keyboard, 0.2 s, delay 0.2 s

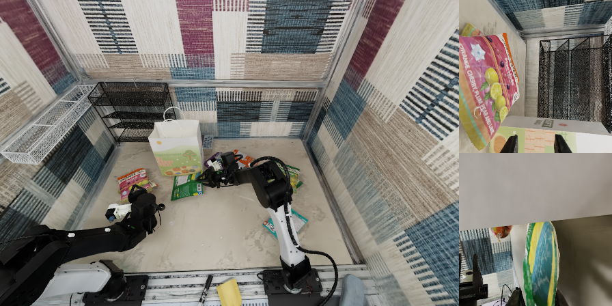R -136 757 516, -93 37 1, 37 93 0, 25. L -370 663 405, -55 18 82, -1 -98 20, 29. Camera 807, 1 73 68, 100 -1 0

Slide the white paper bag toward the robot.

R> x17
